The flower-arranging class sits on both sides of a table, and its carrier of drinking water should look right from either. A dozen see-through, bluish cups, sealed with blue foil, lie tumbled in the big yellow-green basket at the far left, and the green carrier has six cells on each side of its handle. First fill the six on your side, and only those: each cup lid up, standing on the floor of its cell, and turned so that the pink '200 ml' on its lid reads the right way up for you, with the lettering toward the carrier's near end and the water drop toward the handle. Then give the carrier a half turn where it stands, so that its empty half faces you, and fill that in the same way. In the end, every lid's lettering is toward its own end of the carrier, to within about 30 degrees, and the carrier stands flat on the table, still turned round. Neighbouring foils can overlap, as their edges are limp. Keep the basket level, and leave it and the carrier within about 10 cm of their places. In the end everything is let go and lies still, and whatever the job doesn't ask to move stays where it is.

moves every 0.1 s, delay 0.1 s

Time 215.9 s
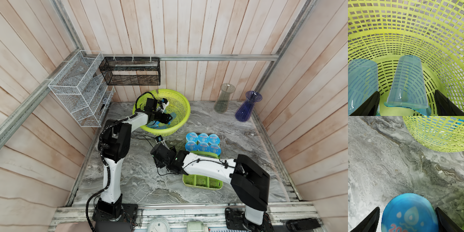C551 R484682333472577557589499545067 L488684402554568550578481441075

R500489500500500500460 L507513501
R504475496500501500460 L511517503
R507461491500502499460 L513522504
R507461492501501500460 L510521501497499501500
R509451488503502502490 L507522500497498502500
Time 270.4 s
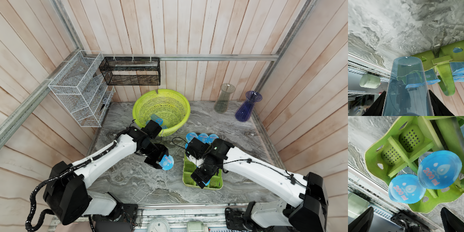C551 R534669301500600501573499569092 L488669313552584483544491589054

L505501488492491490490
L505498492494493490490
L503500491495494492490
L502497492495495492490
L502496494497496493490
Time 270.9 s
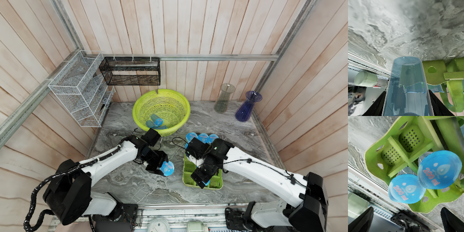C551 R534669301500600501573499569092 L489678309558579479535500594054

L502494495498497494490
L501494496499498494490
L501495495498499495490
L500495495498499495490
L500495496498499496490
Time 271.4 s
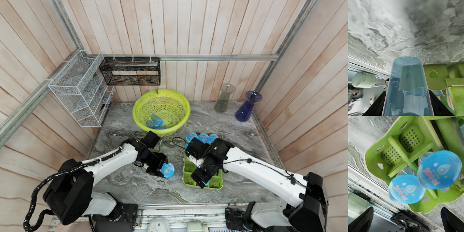C551 R534669301500600501573499569092 L489681308560577479532501595054

L500495496499499496490
L500493496499499496490
L500492495499499496490
L500490495498499496490
L500489495498500496490
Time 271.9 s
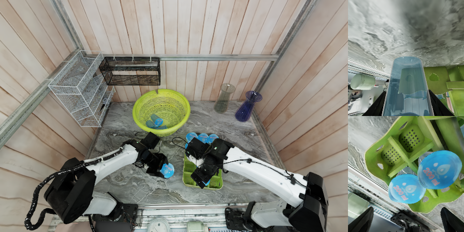C551 R534669301500600501573499569092 L489683309560577479532501595054

L500489495498500496490
L500489495498500496490
L500489496499500497490
L500490497
L499493498
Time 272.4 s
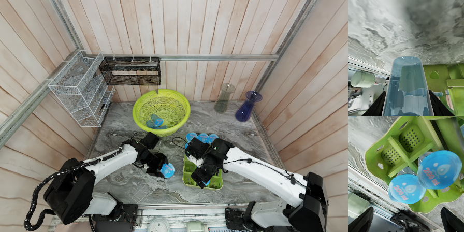C551 R534669301500600501573499569092 L490681308562575478532501595054

L499496499
hold
hold
hold
hold
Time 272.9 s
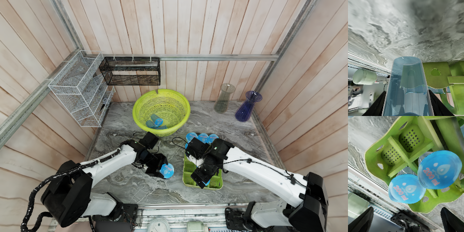C551 R534669301500600501573499569092 L489680307563574478531502595054

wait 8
L501502501
L501504501
L500509501
L500515500
L499520499
L498525497
L497525496498500502490
L497522496
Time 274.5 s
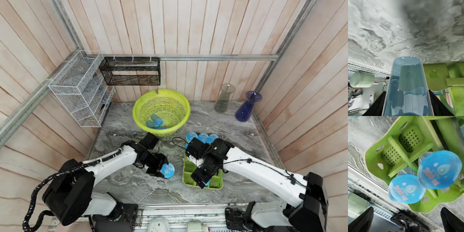C551 R534669301500600501573499569092 L490683308564574479531499595054

L498517497
L498515497
L497513496498500502490
L496513495497500502490
L496513494497500503526
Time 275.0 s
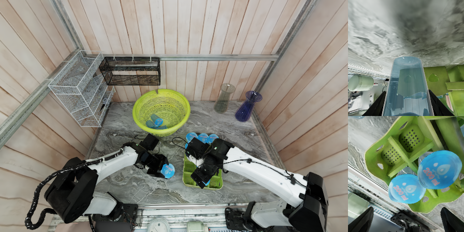C551 R534669301500600501573499569092 L490685309565574480531498595054

L496512494497500503526
L496510495497500502523
L497507496
L498505497
L499502499
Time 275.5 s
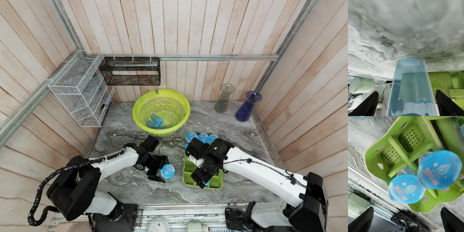C551 R534669301500600501573499569092 L490687308563574478532501595079

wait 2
L498495501
L496489503
L491475507501500500500
L488462510502501500500
L491464509503501499500
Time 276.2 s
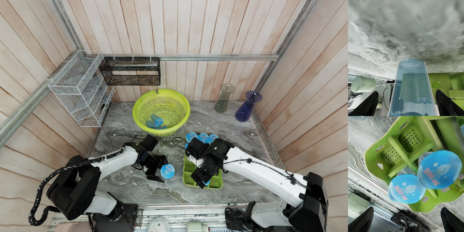C551 R534669301500600501573499569092 L488686309563575478531502595079

L489463507506504501500
L487465505508507503500
L488463513514510505500
L490464519519513506500
R497501501500498501500 L490469520521514508500
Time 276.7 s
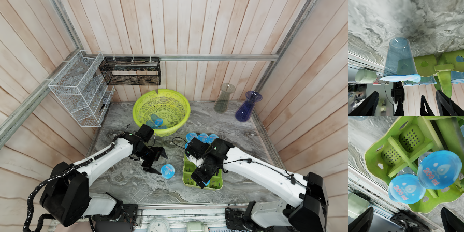C551 R534669301500600501573499569092 L485672314562577482537492593079

R494501502500496502500 L489472520522515509500
R487502504499491504500 L489474520522516509500
R480503505499486506500 L489474521522517510500
R472504507499481509500 L490475522522518510500
R465504510499478511500 L491476523522518510500
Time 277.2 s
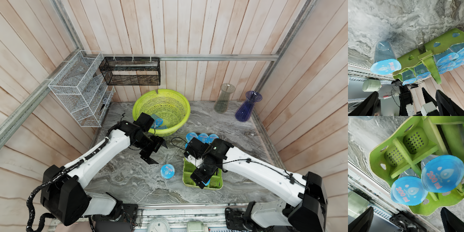C551 R532670301498600499568502573092 L484660323554584493554471579079

R461502512501476513500 L491477523522518510500
R459501512501475514500 L491477524522518510500
R459501511502474515500 L492477526522519511500
R459501511502474515500 L493477528522519511500
R459501511503474515500 L493479530522520511495
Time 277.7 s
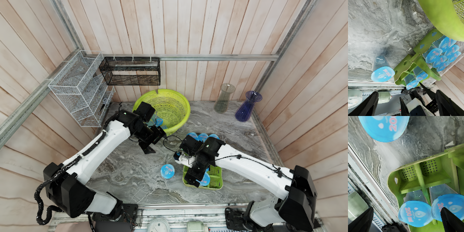C551 R521671303486599496545510588092 L482651332546589504572460557079

R459500511504474516500 L492481531521520512495
R459499510504474516500 L493484534521520512500
R459499510505474516500 L493485536521520512500
R458498509505474516500 L492488539521520513500
R459498509506474516500 L491489542521519514500
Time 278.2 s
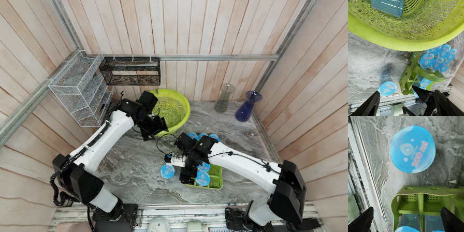C551 R509673306472596492517513598092 L483645343539591513587459528075

R460497508506474516500 L491492546521520514500
R460497508507474517500 L491495548520520515500
R463497507507476516500 L490500550520520515500
R466497506507478515500 L490502551519519516500
R473497505505484512500 L491500539516514512500
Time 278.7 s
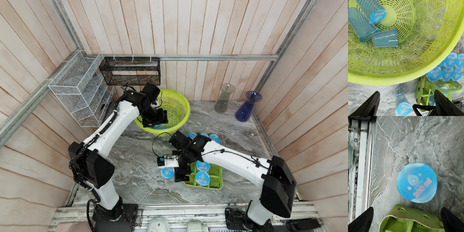C551 R498673307460591488488507599092 L481645359530593522595470498075

R478497505504488510500 L492500542516514512500
R481497504503491508500 L491501542515513512500
R483498504502493507500 L492501544515512511500
R486498504501494505500 L491503540514511510500
R488498503500496504500 L492502534512509509500
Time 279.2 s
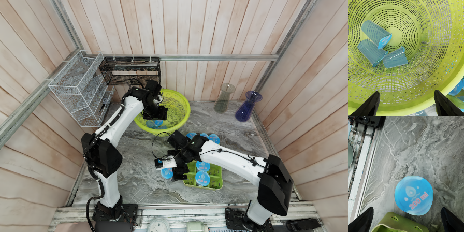C551 R494673308455588487476502597092 L479650371522594527596483479075

R489499503500497504500 L493499531512508508500
R490499502500497503500 L494496529511506507500
R491500502500498503500 L494496525510505506500
R492500502500498503500 L495495523509503505500
R495499501 L495495521509503504495
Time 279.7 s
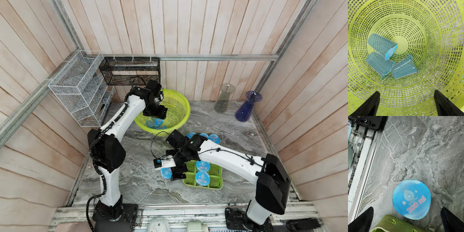C551 R492672308454587486474502596092 L477653378518594530594491468075

R497499501 L495495521508502504495
R498499501 L495495521508502504500
L495495521508501504500
L495495517507501503500
L496493514507500502500
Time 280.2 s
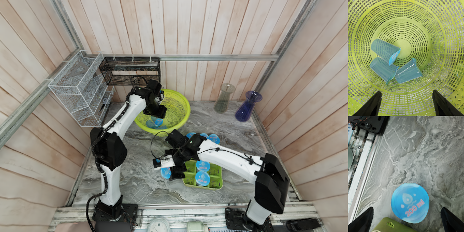C551 R491672308452586485473501596092 L476655381517594531593495464070

L497491513507499502500
L497491512506499502500
L497492512506499502500
L497492511506499501500
L497493510505499501500
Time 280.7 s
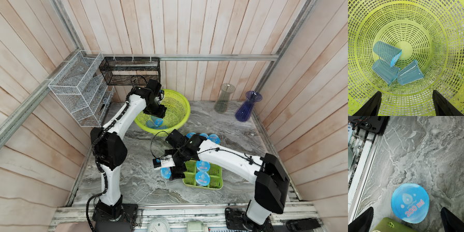C551 R491672308452586485473501596092 L476655382516593533593497463070

L498495507504499501500
L499496504
L500498502
hold
hold
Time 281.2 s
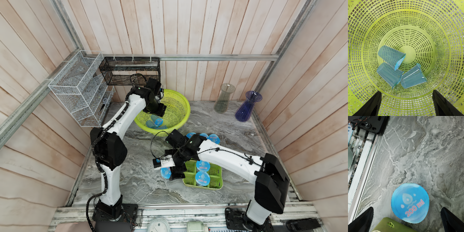C551 R491672308452586485473501596092 L475653385514592537593500464070

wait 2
R500502500500499499500 L501498501499498500500
R499503500500497499500 L501497503498496500500
R496507500500494499500 L500499506496491501500
R495511500500490499500 L499506506492487503500
R495516498500488500500 L496519504489482505504
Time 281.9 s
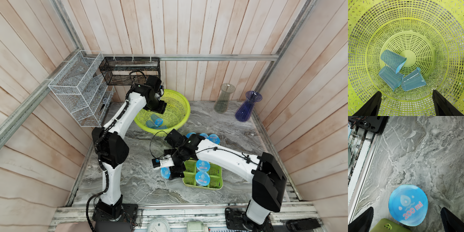C551 R490674309453587485470501595092 L476650388514591540595500468070

R496520497499487500500 L493528500486478507500
R498519496499489500500 L489540497486475508505
R498518497500492501500 L489545497487474509500
R498511499500495502500 L489549499490475509500
R499508499500497502500 L489547505495476509500
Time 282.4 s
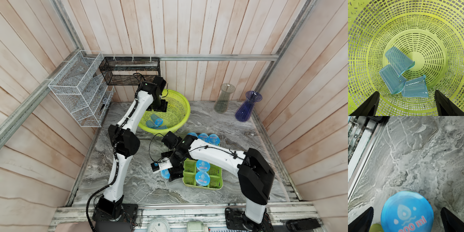C551 R488681309456587479460502591092 L474660394499595532600503493076

R501508497 L490537504497481508500
R503508496 L491533509501482506500
R504508496 L493531514503484505500
R505507495 L494529515504486505500
R505507495 L495525511503489504500
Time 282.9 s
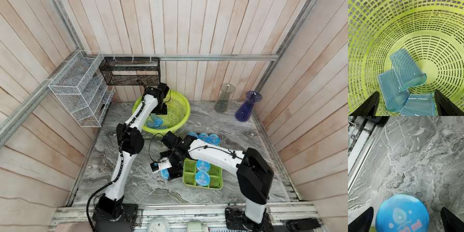C551 R487681310454587480458500591092 L470673398486594530598510514076

R505507495 L495520509503491504505
R504506496 L495515508503493503505
R503503498 L494517507502494503500
R502502499 L494520505501495503500
L495521502499495503500
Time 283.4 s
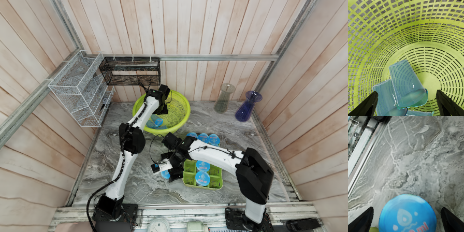C551 R488683308456587477457502590092 L470677402482592534597510523080

L495519501499496503500
L495516502499497502500
L495515501499497502500
L494516499498497503500
L493518498497497503500
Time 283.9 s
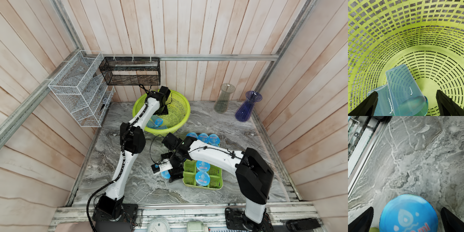C551 R488683308456587477457502590092 L470680404481592536596510525080

L493517497497498503500
L493516496497498503500
L493514496497498503500
L493508497498498502500
L494505498498498502500
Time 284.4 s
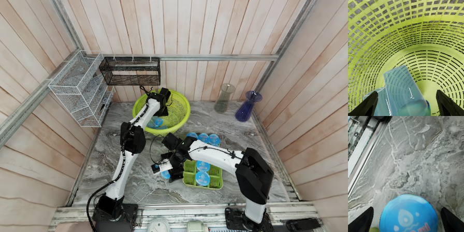C551 R488683308456587477457502590092 L470683404481592535596511525080

L494505497498498502500
L494505496498498502500
L496505496498498502500
L497505496
L498503497
